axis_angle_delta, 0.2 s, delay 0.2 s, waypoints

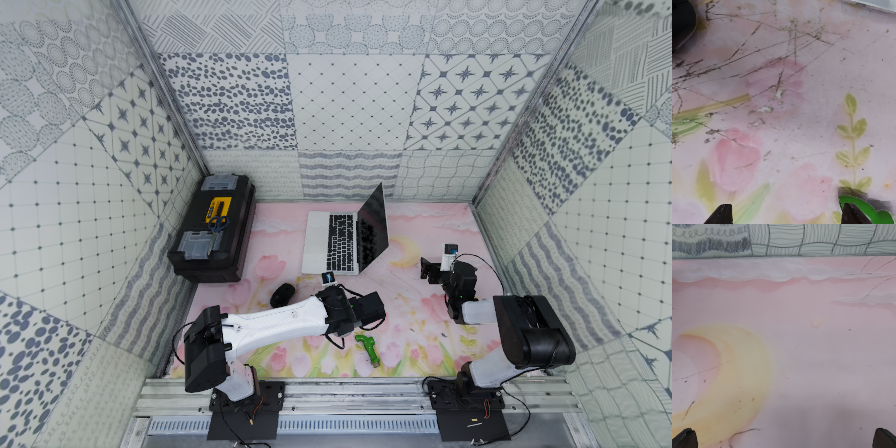R 393 -295 77, 92 5 -39, 3 -100 -5, 91. L 179 65 145, 44 10 -89, 23 -97 1, 56. Camera -105 61 907, 63 -1 -78, -1 -100 0

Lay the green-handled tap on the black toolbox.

right position: 0.0 0.0 0.0
left position: -3.2 -3.6 -1.2; rotation: 0.36 -0.42 0.83 3.8; gripper: 5.5
